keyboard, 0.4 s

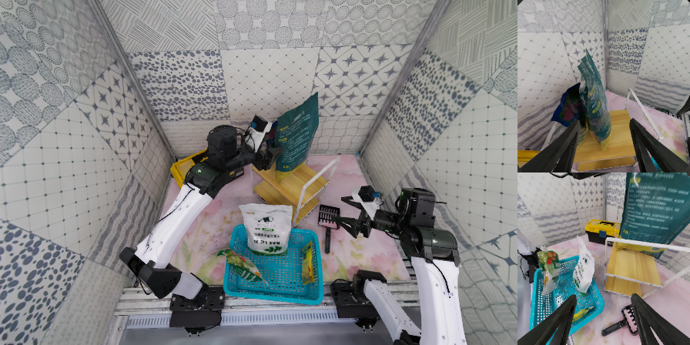R 248 549 297, -76 39 52, 56 -2 83, 73. L 39 423 459, 77 16 61, 61 5 -79, 69. Camera 894, -1 78 63, 100 1 0

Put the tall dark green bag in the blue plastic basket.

L> d2 r1 w1 q1
